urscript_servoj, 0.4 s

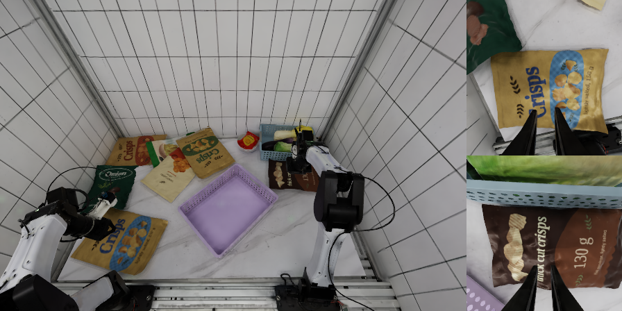R joints -6 121 96 -47 -2 -2, 474 -341 68, 31 1 -95, -5 -100 -3, 22. L joints 32 67 47 -60 11 45, 195 387 105, 25 -7 -97, -26 -97 0, 21. Camera -54 -65 801, 65 0 -76, 0 -100 0
servoj([-0.0961, 2.1038, 1.6736, -0.8286, -0.0391, -0.0271]) # right
rq_move(195) # right
servoj([0.5534, 1.1704, 0.8234, -1.0551, 0.1874, 0.7900]) # left
rq_move(196) # left

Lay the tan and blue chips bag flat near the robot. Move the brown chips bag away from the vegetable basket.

servoj([-0.1063, 2.1093, 1.6771, -0.8335, -0.0197, -0.0251]) # right
rq_move(196) # right
servoj([0.5741, 1.1916, 0.7449, -0.9819, 0.1561, 0.8104]) # left
